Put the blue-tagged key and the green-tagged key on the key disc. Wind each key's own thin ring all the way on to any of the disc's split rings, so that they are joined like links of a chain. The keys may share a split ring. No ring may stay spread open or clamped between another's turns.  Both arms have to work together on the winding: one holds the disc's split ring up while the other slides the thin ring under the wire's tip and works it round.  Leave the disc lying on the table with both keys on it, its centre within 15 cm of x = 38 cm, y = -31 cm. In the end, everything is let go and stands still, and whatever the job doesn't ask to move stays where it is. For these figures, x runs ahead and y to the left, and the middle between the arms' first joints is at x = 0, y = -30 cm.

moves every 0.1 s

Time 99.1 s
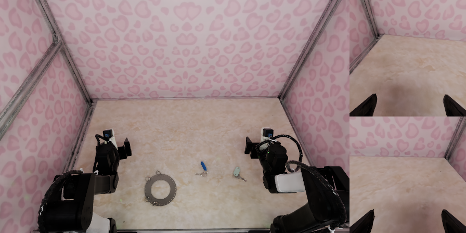C550 R592696379503528596600496498092 L431699377487536593599496515092

R488501494493498499460 L507501490496507501460
R477502489485496498460 L514501480492514503460
R469500485479496497460 L521501471490520504460
R466500484477496497460 L523502467488523505464
R469511480472498496465 L526511465485525505474
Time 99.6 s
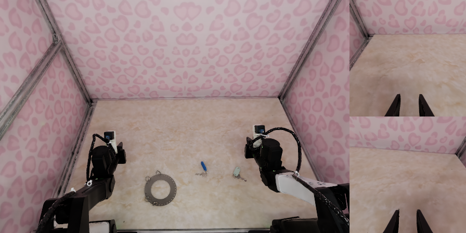C550 R581692376496542591600494507018 L436696370501540591600499499021

R472522475469499495485 L527518463482526505492
R474523473468499495500 L528520461481527505500
R475519473469499495500 L528518461481527505500
R475515474471499495500 L528513463483528505500
R473516473471499494500 L528508464485528505500
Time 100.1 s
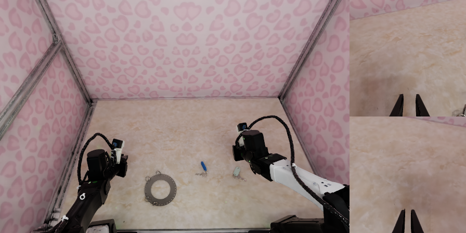C550 R566696370493570571598493517009 L444701356524559577595502469017

R473519471470498494500 L527506464486527504500
R474518471471498494500 L527506462486527504500
R475517471471499494500 L527506462486527504500
R473516471472498494500 L527505461487527504500
R470516470471497495500 L527505461487528504500
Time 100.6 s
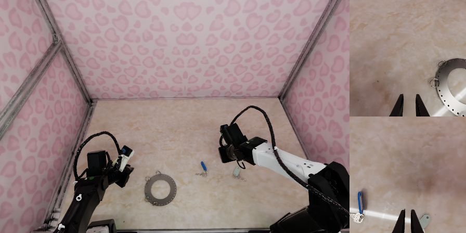C550 R553702363495590544597494525009 L452704344540573556582499443017

R470516469471497495500 L528505460487528503500
R470515469471497496500 L527505461487528503500
R470515468471496495500 L527507460486527502500
R471515467471496495500 L526508460486527502500
R471516466471496495500 L525507460487526502500
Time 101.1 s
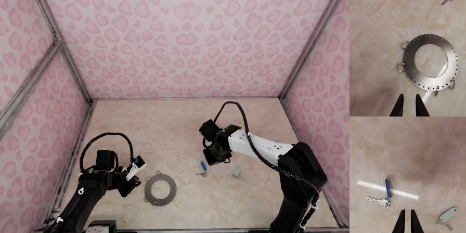C550 R539708357497599514595499533009 L460708330549583528560491421017

R482519471478498496500 L524506461487526502500
R494522477485499497500 L523506462487525502500
R503515482491501497500 L516502473491517501500
R504509487494501498500 L513502475492515501500
R503506490495501498500 L512501478492514501500
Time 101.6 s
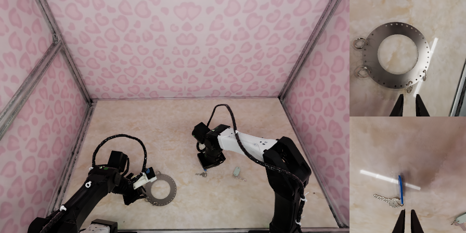C550 R535713353498600502594501534009 L467712319550587504539482410017

R503506491496500498500 L513503477491515502500
R504506491496500497500 L509501483493511501500
R504506491496500497500 L506502490497506500500
R503505492496500498500 L504504495498503500500
R503503493497500498500 L504506496
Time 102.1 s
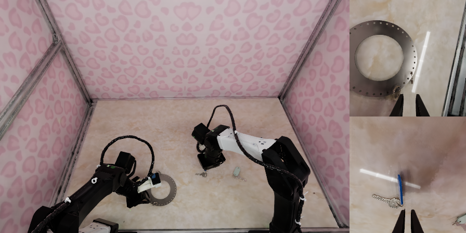C550 R535714352499600500594501534009 L471713315549587494529477407017

R502501494 L503506495
R501500496 L502507495
R501500498 L502508495
L503510494
L503511494
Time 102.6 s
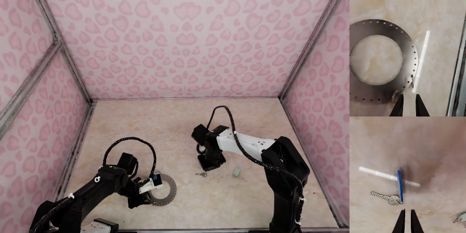C550 R535714351500600498594501534009 L471716315549587493528477407017

L503508495
L501504496
L501502496
L500501495
L500502495
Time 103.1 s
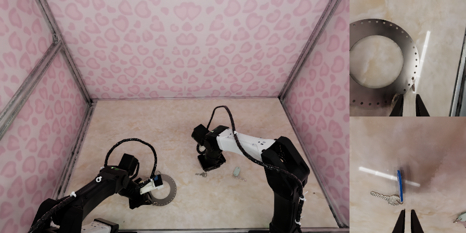C550 R535714351500600498594501534009 L472717315549587494528478407017

L500502494
L500501495
L500501495
L500500496
L500500497
L500500498
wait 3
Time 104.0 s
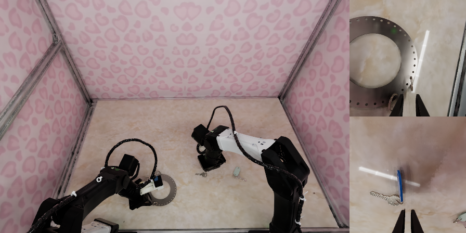C550 R535714351500600498594501534009 L472718315548587492528476407017

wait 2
R500500500497500507500 L500501499502498496500
R500501501495500513500 L500503498503496493500
R499500501493499519500 L501504497504494490500
R498496504494498523500 L502501502506493488500
R493492505495497526500 L505499507506495490500
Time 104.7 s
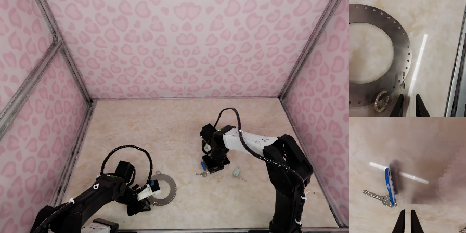C550 R539718350487598488594517530009 L471721310554584494532473409017

R489490504496496528500 L507499509506498493500
R487489504496495529500 L508499510505499495500
R486489503496495529500 L508500509504499496500
R486490503496495529500 L507502507503499497500
R486492502496496529500 L507502506503500498500
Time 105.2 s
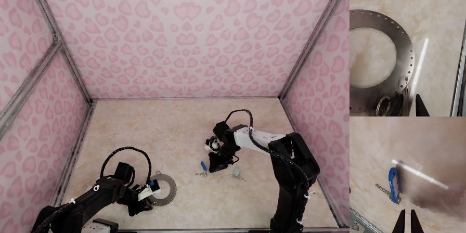C550 R538717351459589479585546527009 L472722311557582497532474409017

R487495500495496529500 L506501505503500498500
R488499499494496528500 L504499506503499498500
R488500499493496528500 L503499506503499498500
R488499499494496529500 L503498505502500498500
R489496499497496522500 L503498505
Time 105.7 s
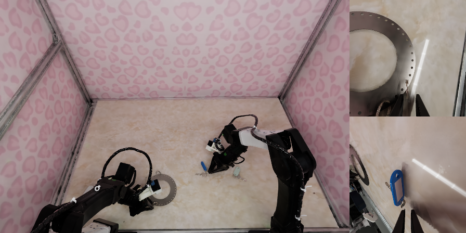C550 R537720350436571470568570521009 L473722312557582498532475409017

R490493500500497516500 L502498504
R491491501501497511500 L502498503
R493493501501498508500 L501498503
R494495501501499506500 L501499502
R495495501501499505500
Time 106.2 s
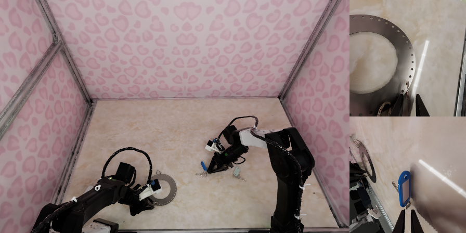C550 R536719350431565469561576522009 L474722313558581498532475409017

R496497501501499504500
R498498501
hold
hold
hold
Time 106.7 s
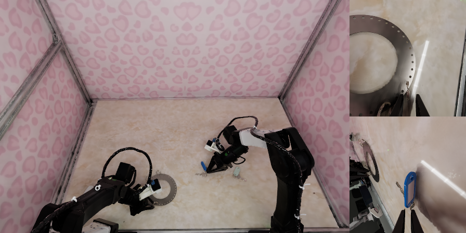C550 R535718350429563469559578523009 L474722313559581498532475409017

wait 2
R500501502 L500499501501500500495
R501502502 L500499502501500500495
R500503501 L500499503
R499502501 L500499503
R498502501 L501499503
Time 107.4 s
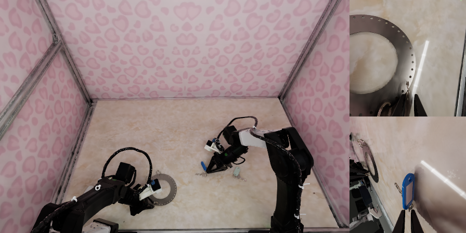C550 R535719350429563469559578523009 L474722313559581498532475409013

R498503500 L501499504
R498503499 L501498504
R498503498 L500498504
R499503498 L500498503
R499503497 L500498503
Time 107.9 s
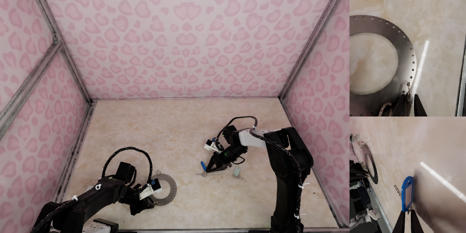C550 R535719351428563470558577525009 L474722313559581498532475409013

R499503496497501499500 L501498503
R499502496497501498500 L500499502
R499502496497501498500
R499501496498501499500
R499501496
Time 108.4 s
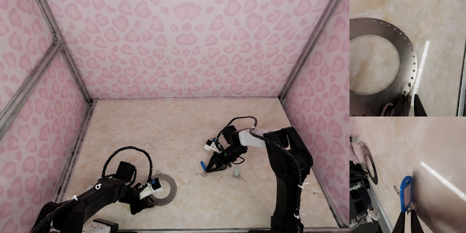C550 R534719351428563470559577524009 L474722314559581499532476408013

R500501496
R500501497
hold
hold
hold
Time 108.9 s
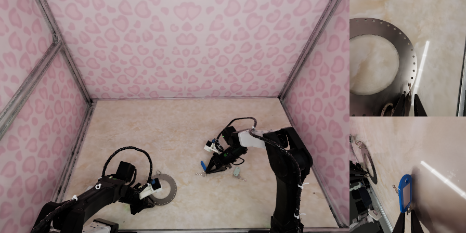C550 R534720350429563470559577522009 L474722314559581499531476408013

R500499500500500500495 L500500500500499501495
R500499500500500500495 L500500500499499501495
L500500500500499500495
L499500500500499500495
hold
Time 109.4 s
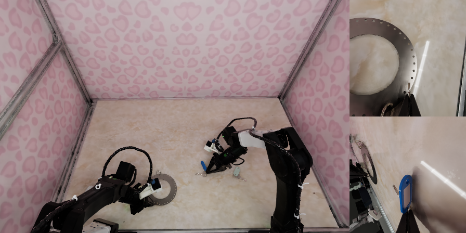C550 R534720350429563470559578522002 L474722314559581499531476408002

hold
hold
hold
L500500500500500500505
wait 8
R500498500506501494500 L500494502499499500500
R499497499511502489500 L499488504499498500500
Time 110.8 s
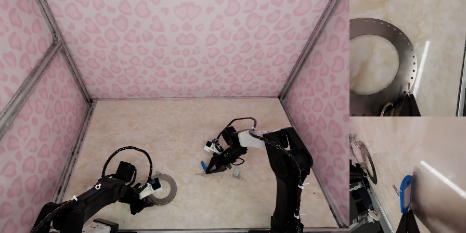C550 R534720349430565470561576523002 L474721314559581499532475408002

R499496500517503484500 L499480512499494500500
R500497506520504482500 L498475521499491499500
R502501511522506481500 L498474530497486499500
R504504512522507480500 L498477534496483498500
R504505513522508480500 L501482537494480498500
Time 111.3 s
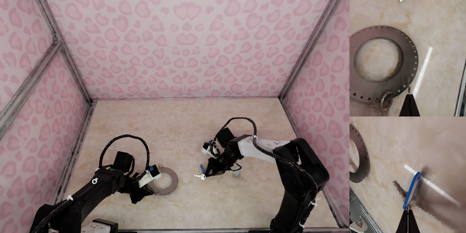C550 R532717345445582485574556536002 L474713323560580506543474413000

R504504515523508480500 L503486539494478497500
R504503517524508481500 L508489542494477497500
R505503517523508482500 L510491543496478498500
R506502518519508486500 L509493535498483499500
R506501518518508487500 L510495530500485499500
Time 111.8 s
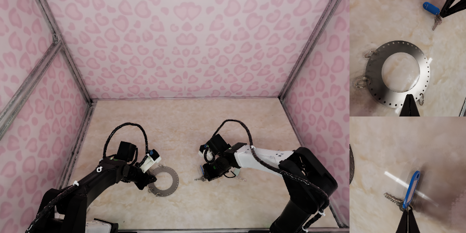C550 R532718344463593504584532543002 L477710335559580513561466429000

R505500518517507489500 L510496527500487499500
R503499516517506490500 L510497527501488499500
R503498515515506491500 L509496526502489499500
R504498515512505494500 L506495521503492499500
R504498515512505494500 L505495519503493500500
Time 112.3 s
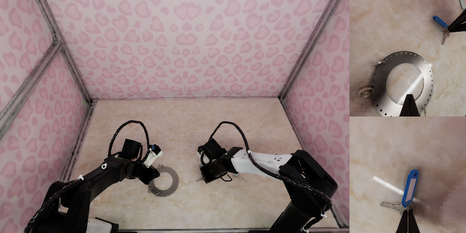C550 R531719345473595515588518544002 L480711340558579518569464437000

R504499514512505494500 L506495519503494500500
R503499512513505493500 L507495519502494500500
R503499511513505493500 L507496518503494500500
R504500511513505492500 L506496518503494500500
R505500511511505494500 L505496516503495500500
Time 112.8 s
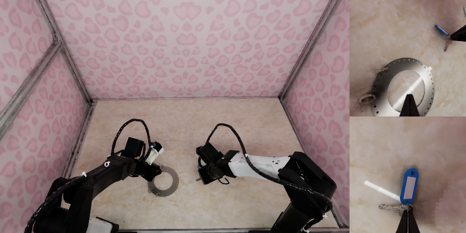C550 R531719345480595524589507545002 L482711343557580521573463442000

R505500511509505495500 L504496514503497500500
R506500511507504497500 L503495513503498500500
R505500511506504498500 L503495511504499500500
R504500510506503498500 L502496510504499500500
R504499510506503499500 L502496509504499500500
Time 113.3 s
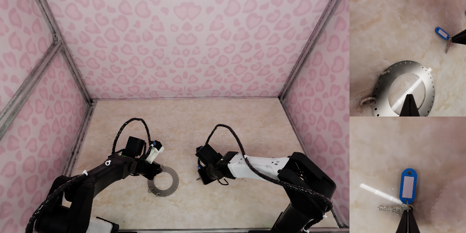C550 R531719346483594528590503543002 L482710345557580522574463443000

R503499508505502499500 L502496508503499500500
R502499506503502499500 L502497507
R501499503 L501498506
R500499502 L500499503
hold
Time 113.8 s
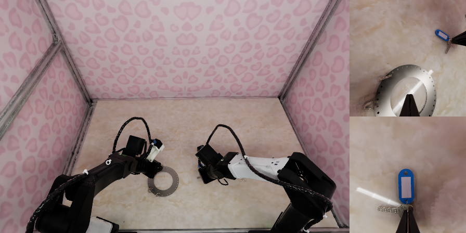C550 R532719347485594532591500541002 L483710347556579524574464443000

hold
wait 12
R499500501500500501507 L496499487502506501515
R499500501500500501507 L491499474504512503515
R499500501500500501505 L487501461505518504510
L485507452504521504500
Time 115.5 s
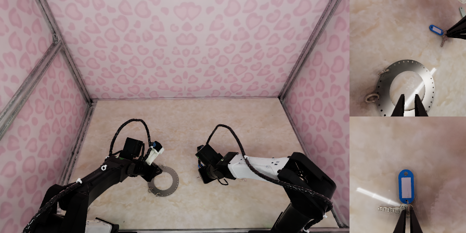C550 R532719347485594532591500541007 L481708342557579524569470434015

L484517449503522505500
L485521449502522505500
L489518459501518503500
R499500501 L491516466501516502500
L493516470501514501500
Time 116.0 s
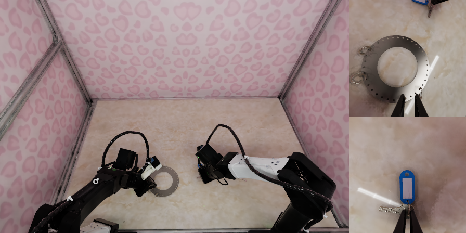C550 R532718348484593532591501541007 L476712330557581517556478420015

R499500502 L494517470501513501500
R499500502 L495515472500511501500
R499500502 L496511476500510500500
R499501502 L498510482499507500500
R499501503 L500512486498505499500
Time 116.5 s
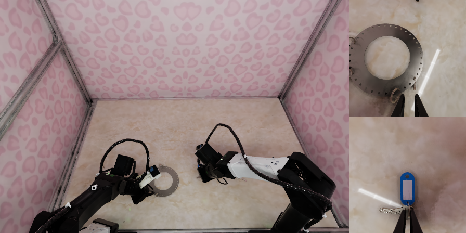C550 R531718348484593533591501541007 L474716324556581514548482414015

R499501504 L502513488497503499500
R499501504 L504513490497502499500
R501502503 L505513492497502498500
R502503501 L505513493497502498500
R503503500 L504511492497501499500
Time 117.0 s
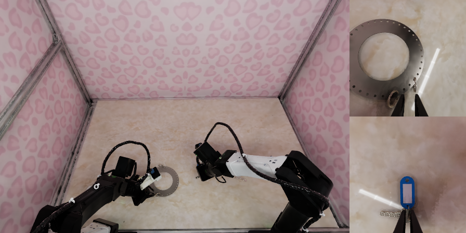C550 R530718350483593533591502541007 L474719324556582513547482414015

R503502499 L503508492498501499500
R503502500 L502505492
R503502500 L501505492
R503502499 L501505491497501499500
R503502498 L501505491497501499500
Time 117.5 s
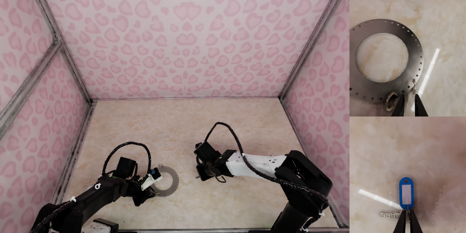C550 R530718350483593533591502541007 L475719323557581513547481413015

R502502498 L501504493
R502502498 L501503495
R502501499 L501501497
L501500498
hold
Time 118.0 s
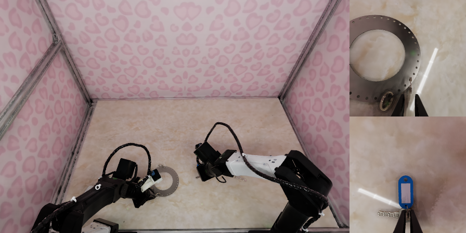C550 R530718350484593532591501542007 L475720322557581511546480414015

hold
hold
hold
R499499501499497501500 L501502500
R498499502499495503500 L502504500
R498499502499495503500 L503505500
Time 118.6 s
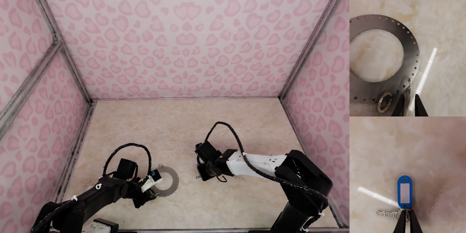C550 R531718350483594530590502543007 L475721321558581510545479413015

R497499501499496502500 L504505501
R496498500500497502500 L504504502
R496498500 L504504503
R497498501 L502503503
R497498501 L500502504
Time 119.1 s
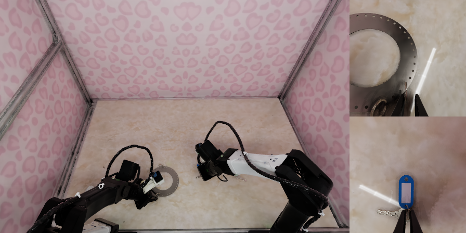C550 R531718350482594529589503546007 L477722321558581509545478413015

R497498501 L499501504
R498498502 L499500503
R498498502 L499500503
R498498502 L499500503
R499499501 L499500503
